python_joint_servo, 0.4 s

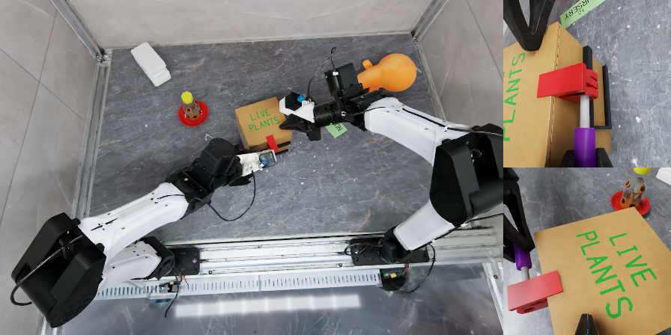R joints 21 101 63 -20 -50 -51, 331 -43 136, 6 83 -55, 100 -6 1, 0. L joints -43 76 31 6 3 42, 259 48 112, 53 -58 -62, -84 -24 -49, 14. Camera -21 53 804, 34 0 -94, -5 -100 -2
right.servo_j([0.365, 1.758, 1.100, -0.347, -0.866, -0.888])
right.gripper.move(0.000)
left.servo_j([-0.749, 1.327, 0.541, 0.108, 0.055, 0.730])
left.gripper.move(0.014)

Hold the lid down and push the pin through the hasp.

right.servo_j([0.368, 1.765, 1.092, -0.352, -0.848, -0.885])
left.servo_j([-0.768, 1.361, 0.563, 0.130, 0.045, 0.727])
left.gripper.move(0.000)
